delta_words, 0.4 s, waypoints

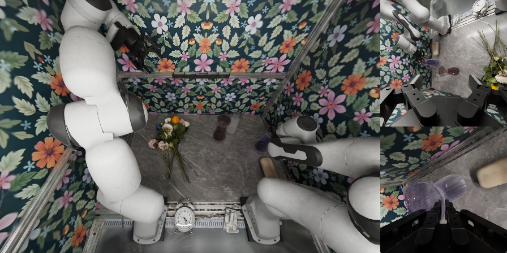R 519 704 454, 19 91 38, -39 42 -82, 6. L -158 312 583, 65 70 -30, -74 68 0, 85. Camera 916, 0 79 61, 100 0 0

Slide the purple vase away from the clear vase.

R left 5 down 1 near 3 tipleft 1 close 6 L right 0
